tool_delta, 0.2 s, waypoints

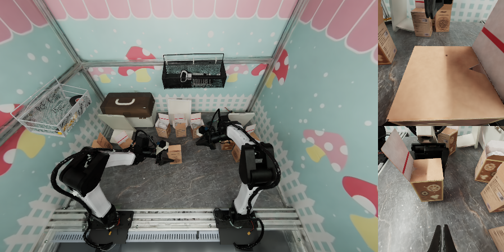R 53 651 403, -86 51 -2, -2 2 100, 2. L -104 714 364, 94 33 6, 8 -4 -100, 70. Camera 795, 0 77 63, 100 0 0

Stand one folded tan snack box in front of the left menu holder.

R500500500500500500500 L506500499500501502493
